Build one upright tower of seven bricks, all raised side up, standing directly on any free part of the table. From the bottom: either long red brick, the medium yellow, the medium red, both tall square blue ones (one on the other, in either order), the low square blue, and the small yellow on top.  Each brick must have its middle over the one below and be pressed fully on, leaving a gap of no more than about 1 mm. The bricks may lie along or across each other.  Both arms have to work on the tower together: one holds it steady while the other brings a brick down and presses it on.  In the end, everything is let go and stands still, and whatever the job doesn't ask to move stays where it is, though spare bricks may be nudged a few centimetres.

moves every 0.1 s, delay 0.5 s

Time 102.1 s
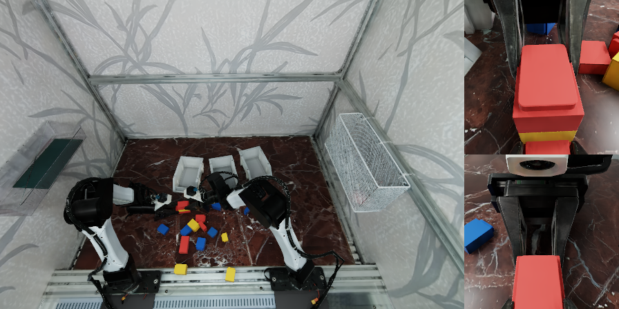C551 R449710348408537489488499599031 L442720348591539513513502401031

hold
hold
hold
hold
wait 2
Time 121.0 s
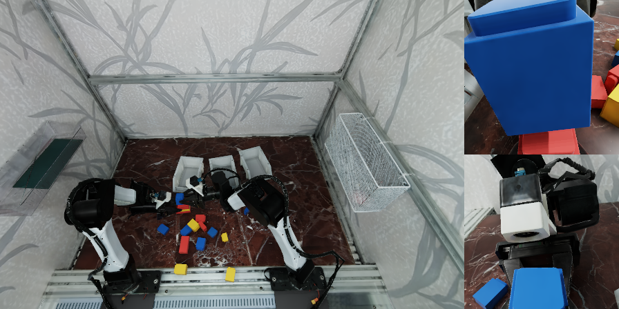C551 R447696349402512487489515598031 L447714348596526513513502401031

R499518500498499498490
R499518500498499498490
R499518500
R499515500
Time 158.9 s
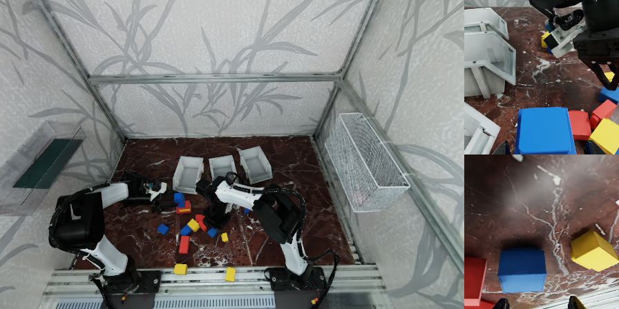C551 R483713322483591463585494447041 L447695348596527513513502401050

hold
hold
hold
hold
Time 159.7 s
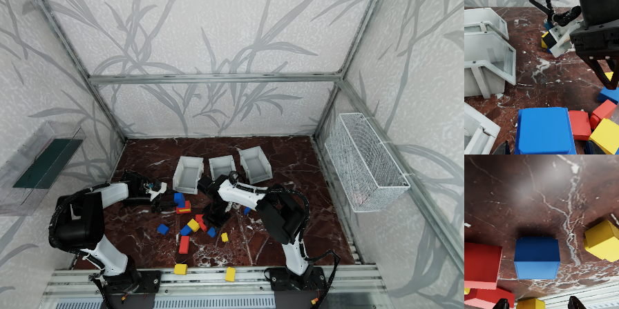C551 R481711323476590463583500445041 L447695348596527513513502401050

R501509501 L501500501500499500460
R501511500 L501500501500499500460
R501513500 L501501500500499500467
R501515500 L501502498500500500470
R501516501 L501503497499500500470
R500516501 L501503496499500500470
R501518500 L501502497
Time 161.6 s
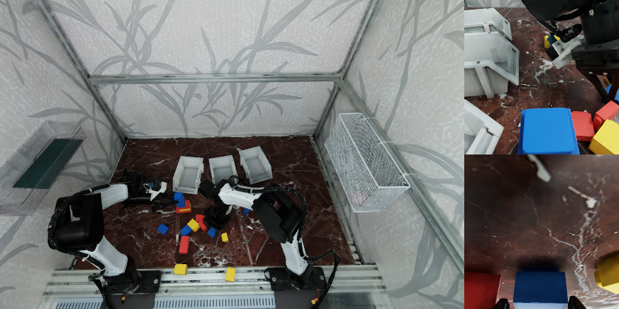C551 R481717323474590464583502444040 L447695349595526514514502401031

R501502500
hold
hold
R500500501501499500460
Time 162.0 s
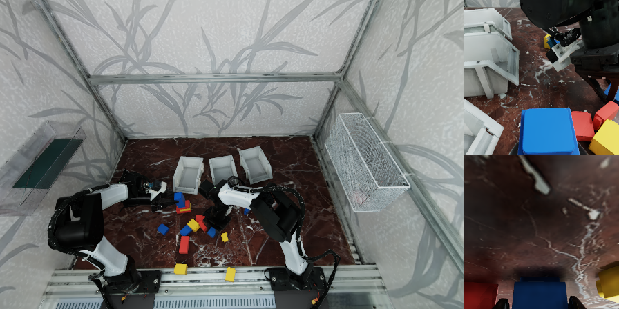C551 R481719323475590463583500444040 L447695349595526514514502401031

R499500501501499500460
R499500501501499500470
R499500501501499500470
R500493500501499500470
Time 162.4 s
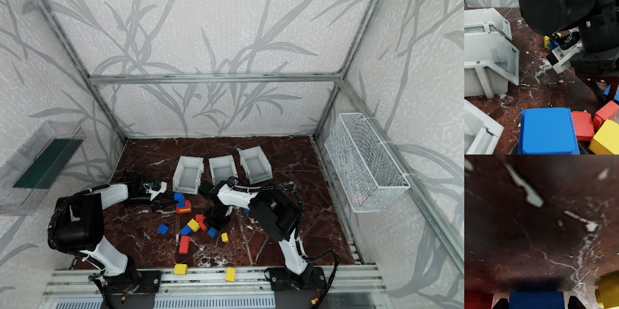C551 R481720323476590463583499444040 L447695349595526514514502401031

R501485500
R505477498505497497490
R508469496509494496490
R511466494515490495490
R512466491520487495490
R515474490522486494490
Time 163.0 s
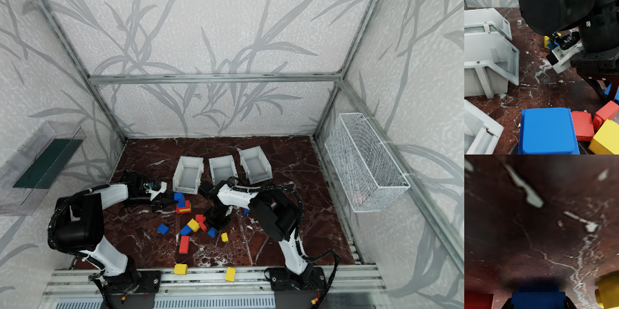C551 R482720323476590463583499444030 L447695349595526514514502401031

R520483489522486493490
R523491491522487492490
R521493494523487493490
R517492496525487495490
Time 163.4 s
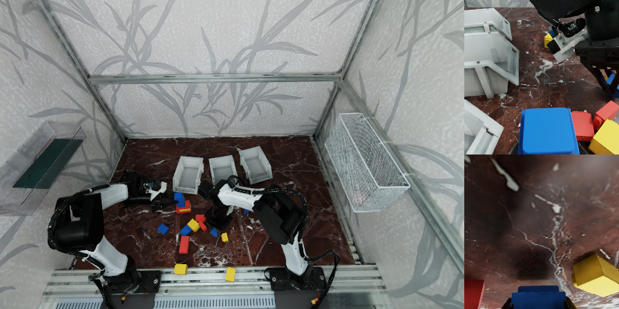C551 R485716322483594469585498448030 L447695349595526514514502401031

R514491499526487497490
R512491500526488499490
R511491502527488500490
R510491502527489501490
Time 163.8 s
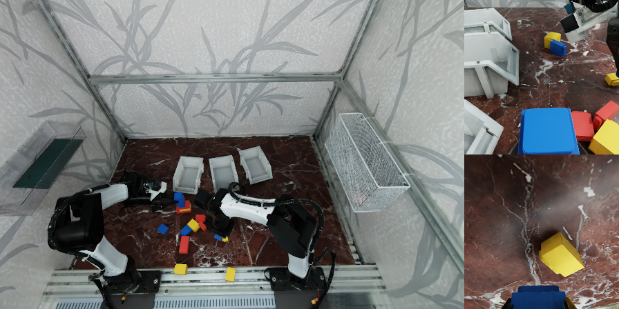C551 R490712317493599486592501461030 L447695349595526514514502401031

R508491503527489502490
R506490504527489503490
R506490504528489504490
R505489505528489505490
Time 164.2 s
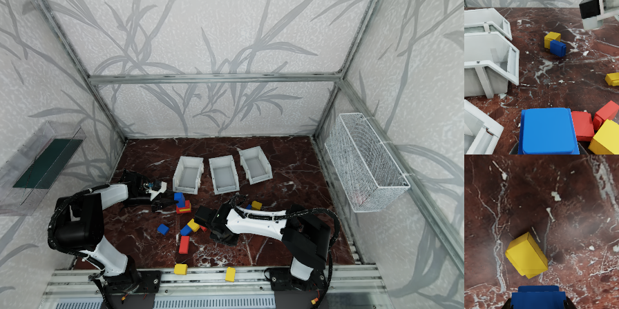C551 R496712314499600507597502475030 L447695349595526514514502401031

R504489505528490506490
R502488506528491507490
R501489505528491508490
R500489505527491510490
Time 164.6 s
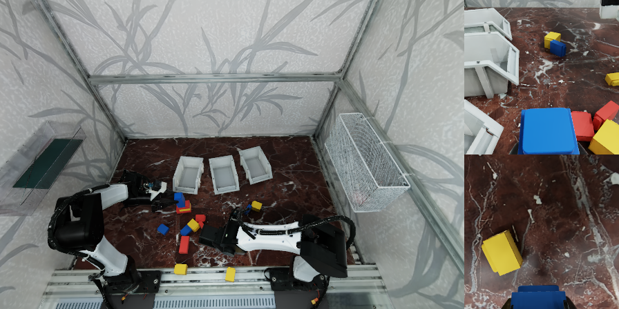C551 R502712311499596528599504489030 L447695349595526514514502401031

R500489505527492511490
R498489506527492513490
R497488505527492514490
R495488505526492515490
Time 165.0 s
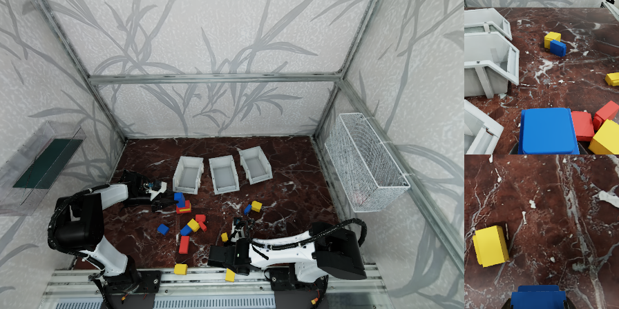C551 R506713309492587548600507504030 L447695349595526514514502401031

R493486504526493517490
R492485504524494517490
R492485504523494517490
R494487505518496512490
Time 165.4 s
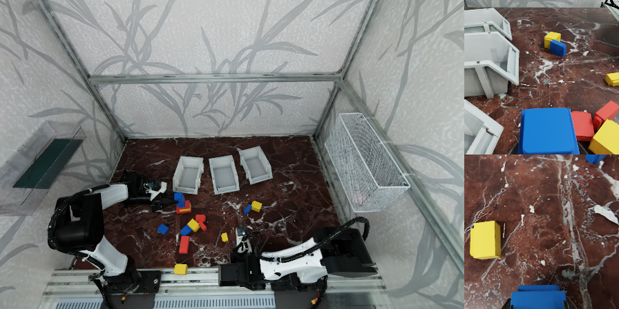C551 R509714308481574564598509518030 L447695349595526514514502401031

R496489505514498509490
R496489504510500505490
R500493504509501502490
R503496504507501499490
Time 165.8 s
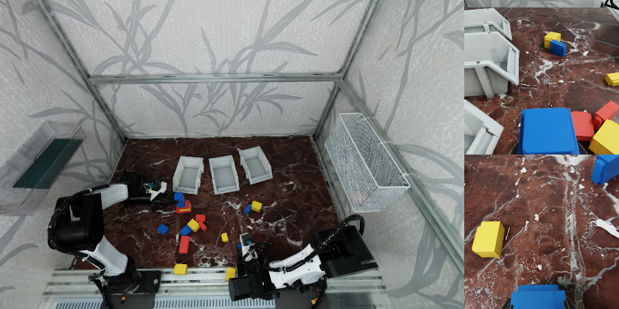C551 R511715308468558575594511532030 L447695349595526514514502401031

R505498504507501498490
R504496504506500499490
R505497504506500499490
R505497504506500499490
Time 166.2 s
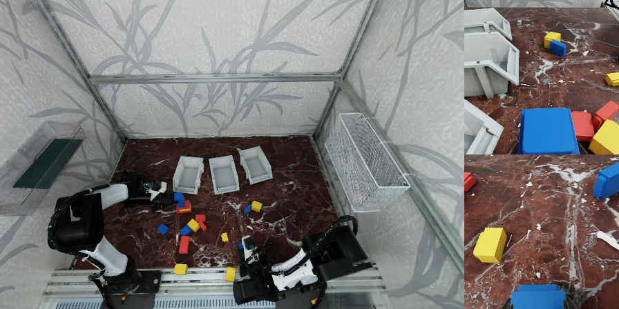C551 R511716309463548579593510536030 L447695349595526514514502401031

R504498503505501499490
R504499503505501498490
R504500502504500498490
R503499501
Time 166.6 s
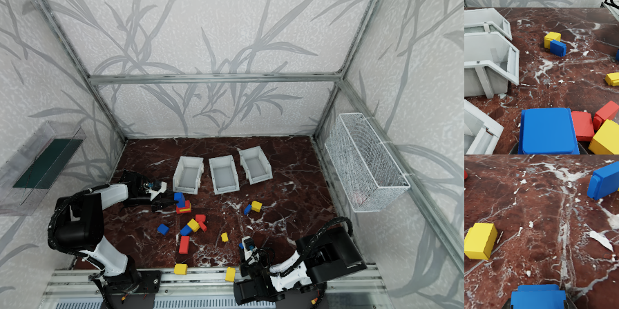C551 R513717310466548581593505537030 L447695349595526514514502401031

hold
hold
hold
hold
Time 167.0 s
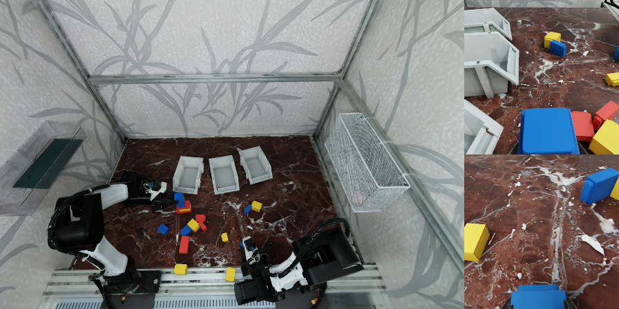C551 R514718311467545583593500536030 L447695349595526514514502401031

hold
R500499500500500501540
R499499500500500500540
R499499500499500500539
R498499500498500500508
R497499500493500498500
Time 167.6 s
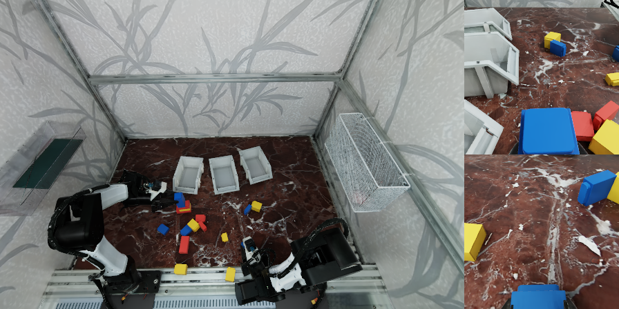C551 R515718311468545583593499537030 L447695349595526514514502401031

R498499501489500496500
R498498501483500493500
R497498500480499491500
R497499498477498489500
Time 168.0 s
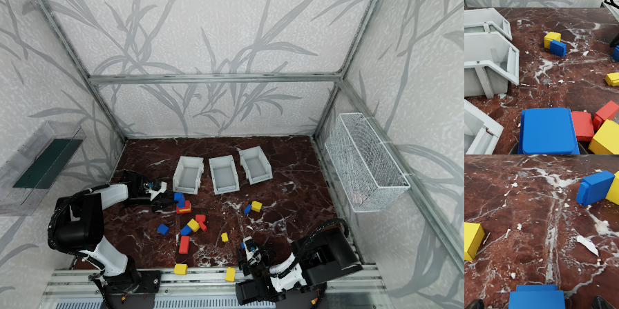C551 R515718311467545583593499537073 L447695349595526514514502401031

R499502497476496487500
R500505495474495486500
R500506493473495486500
R498505491473494488500
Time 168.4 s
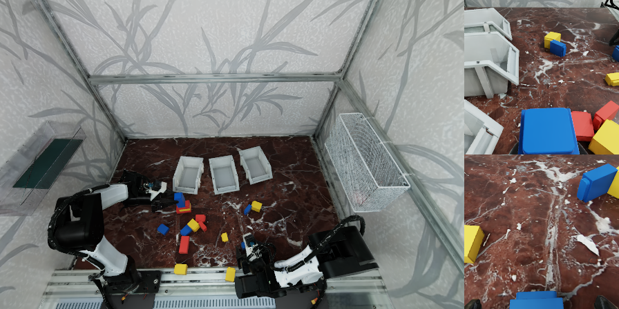C551 R515716312469554579593502535075 L447695349595526514514502401031

R497504490473494489500
R497505490473495490500
R496504490472495490500
R496503490472495492500
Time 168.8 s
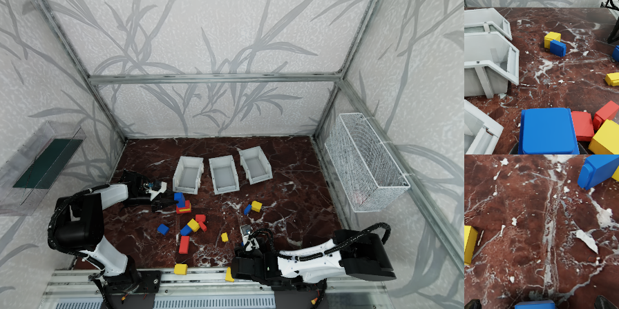C551 R515716313477572565594501533075 L447695349595526514514502401031

R495501491473495493500
R496501490473495493500
R495500490473496493500
R496500490472496493500
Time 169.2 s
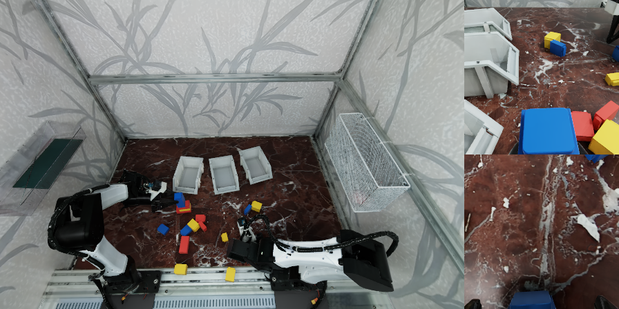C551 R516717313486588545594497534075 L447695349595526514514502401031

R496499490472497493500
R498499490472497493495
R498499490472497494495
R500499490472497493491
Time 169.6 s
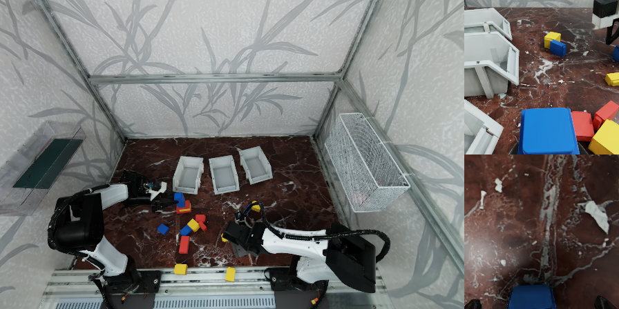C551 R516718312496598522594496535075 L447695349595526514514502401031

R500499490472498493494
R500498489476498494494
R501497489480499496500
R502496488486499498500
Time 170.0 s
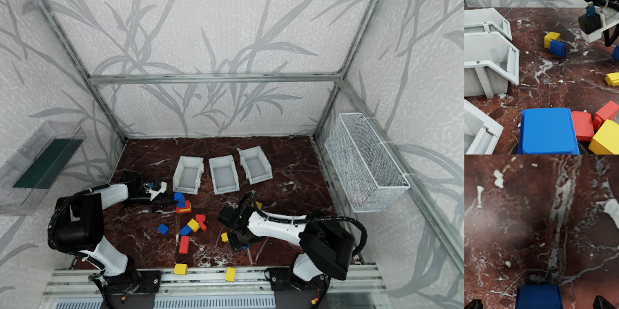C551 R514718312504600498593497536072 L447695349595526514514502401031

R502496490490500499500
R501496492493500500500
R500497494494501500500
R500497495494501500500
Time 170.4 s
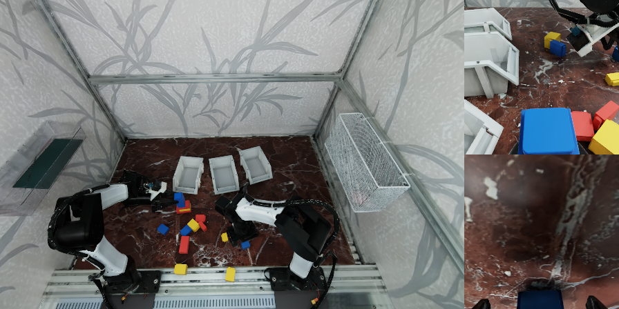C551 R514720312513596477593497538063 L447695349595526514514502401031

R500498496496501500500
R500499497497501500500
R500499498
hold
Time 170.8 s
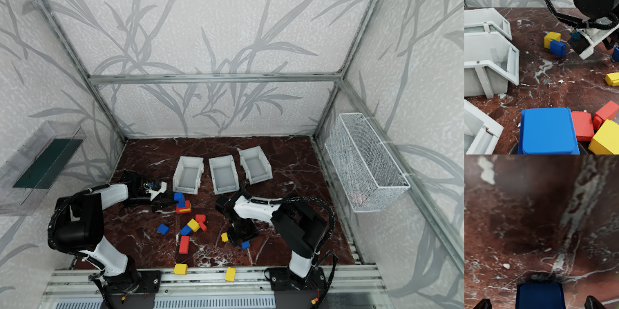C551 R515719310514595471592498539063 L447695349595526514514502401031

hold
hold
hold
R501500501500500500460
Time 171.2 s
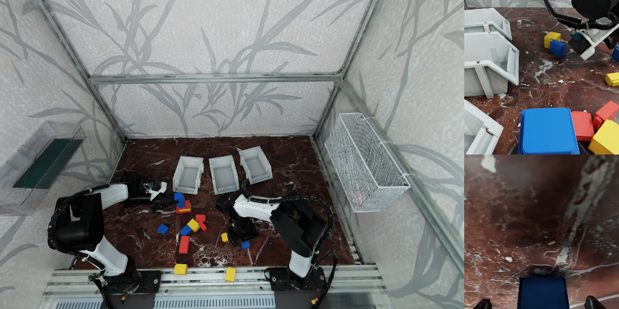C551 R515719309514593467592500538063 L447695349595526514514502401031

R503500502500499500460
R503500501500499500460
R502500500501499499470
R502500500501499499470
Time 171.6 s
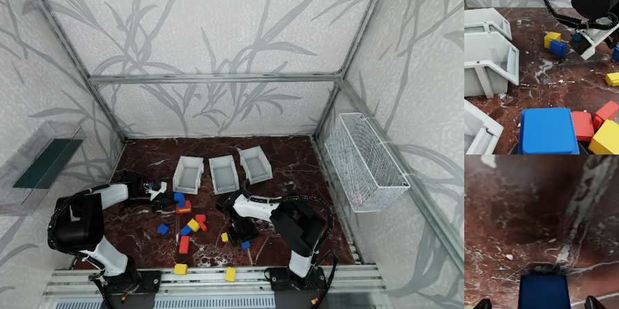C551 R515718309514593466592500538063 L447695349595526514514502401031

R502500500501500499470
R500493500
R498485500502499500490
R491474506506496501490
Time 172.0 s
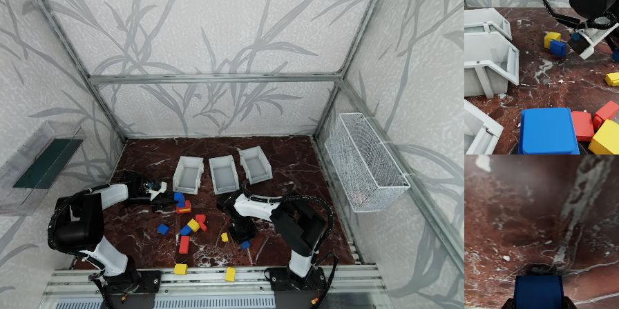C551 R515718309514593466592500538031 L447695349595526514514502401031

R486466513510493503490
R479463519515489506490
R476464523519486508490
R475468524520484508490
R473469526521483509490
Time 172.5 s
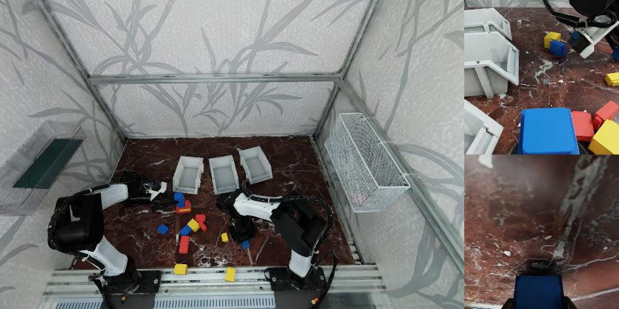C551 R515717310514593466592500538031 L447695349595526514514502401031

R471470528521483511490
R470469529522483513490
R467468531523483515490
R464467532523483517490
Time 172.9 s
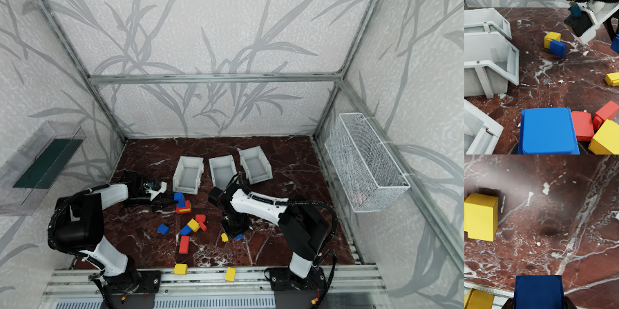C551 R507707315510597479588501547031 L447695349595526514514502401031

R462466532523482519490
R461465532523482520490
R460463532523482522490
R458461532523482523490
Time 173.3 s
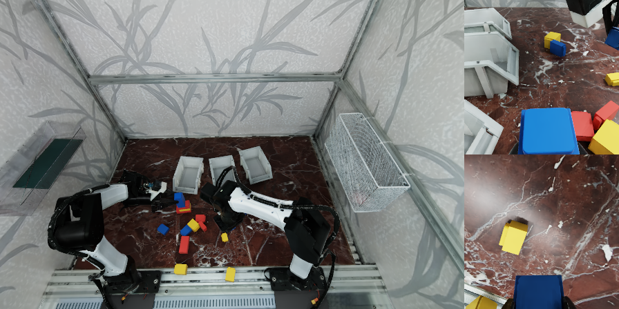C551 R500700321504600496579500561030 L447695349595526514514502401031

R458459532522482525490
R458458531522482526490
R459459531520482527490
R460459528519482528490
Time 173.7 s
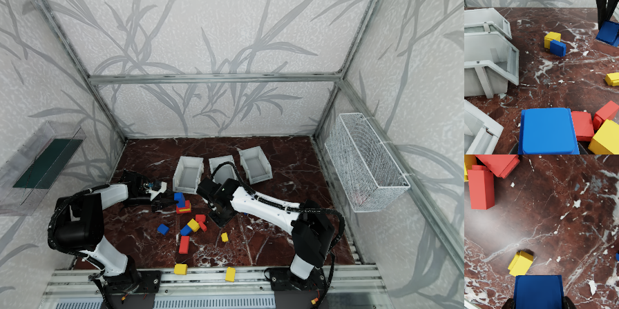C551 R492694328491599509568499573030 L447695349595526514514502401031

R461462525518481528490
R462461523517481529490
R462459521517480530490
R462456520517480531490
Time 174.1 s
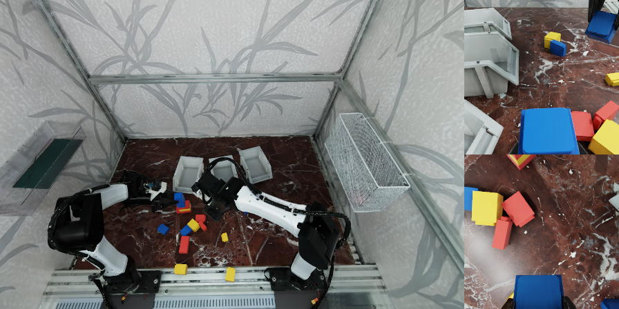C551 R483688334472594520555498584030 L447695349595526514514502401031

R463456518516480532490
R464456517515480532490
R466459515513480532490
R467463514512479532490
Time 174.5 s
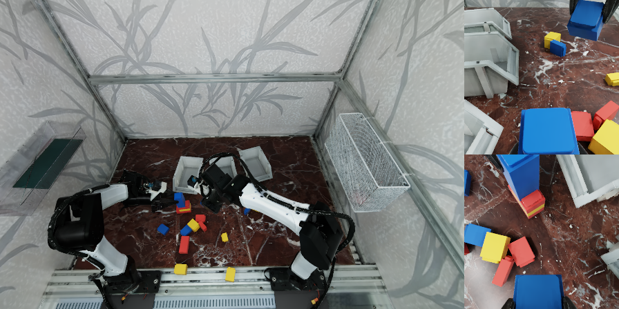C551 R475683341451584522541500591031 L447695349595526514514502401031

R469467510511479531490
R472467508510478531490
R475465505510478532490
R478464504509478533490
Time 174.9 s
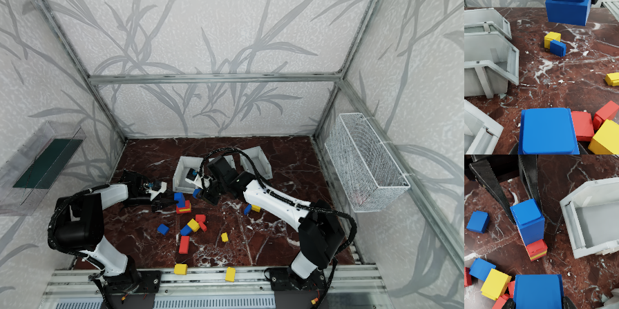C551 R468676346430569519526500596031 L447695349595526514514502401031

R482467501508480531490
R485470498507482528490
R486480493504486520490
R486488491501490514490
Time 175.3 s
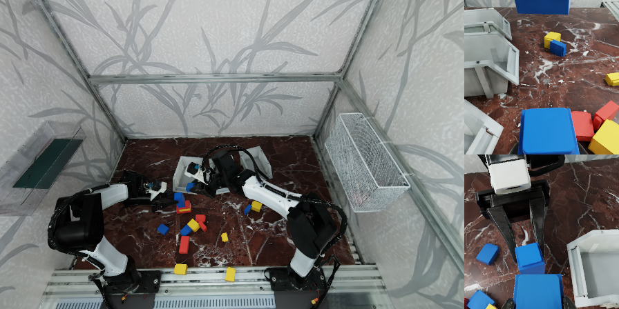C551 R462672350414550507510503599030 L447695349595526514514502401031

R485497490499493508490
R485502491498496504490
R488500492499497503490
R488498492500498503490
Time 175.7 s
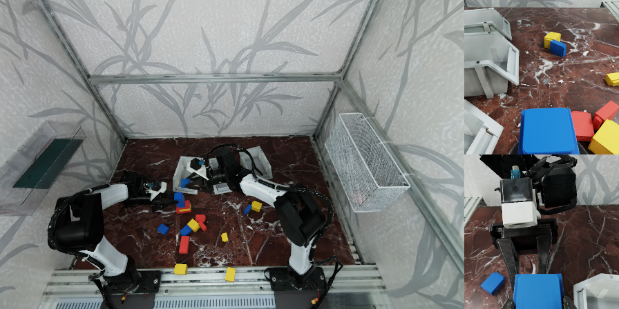C551 R457670352405529494494503600030 L447695349595526514514502401031

R489496494500499503490
R489498496499499503490
R489499497500500502490
R489497498500500502490
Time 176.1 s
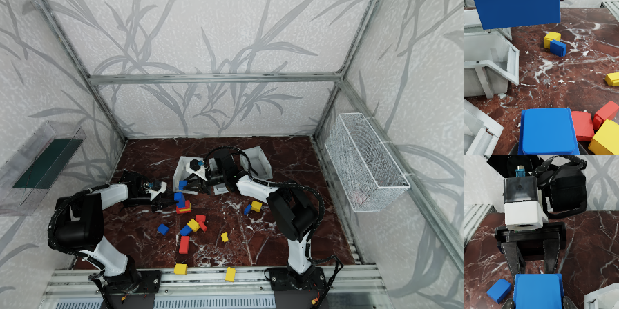C551 R454673351404526488490508599030 L447695349595526514514502401031

R489495499
R489494499501500503490
R489494500501500503490
R490491501502501504490
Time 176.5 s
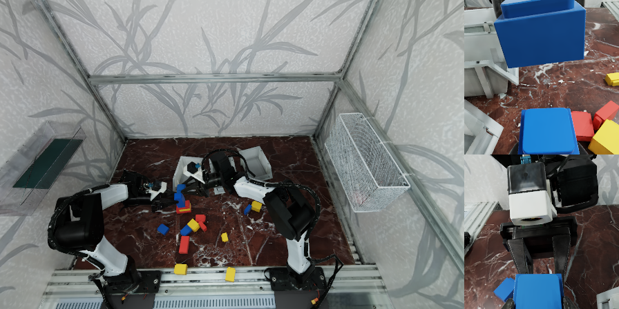C551 R453676349405527485488512599030 L447695349595526514514502401031

R492488501503501504490
R493486502504501505490
R493485502504500505490
R493485502504500505490
